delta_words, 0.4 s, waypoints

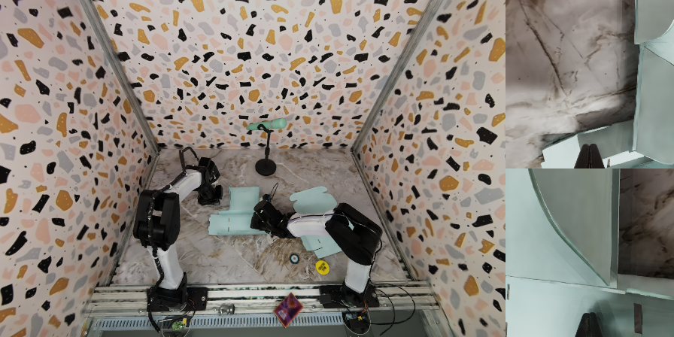R 28 852 424, -43 77 48, 89 46 5, 0. L -140 804 482, 28 96 7, 96 -28 6, 0. Camera 868, 2 76 65, 100 -2 0

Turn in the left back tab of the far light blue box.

R right 12 down 14 near 10 tipnear 3 tipright 3 L right 4 down 2 near 1 tipaway 0
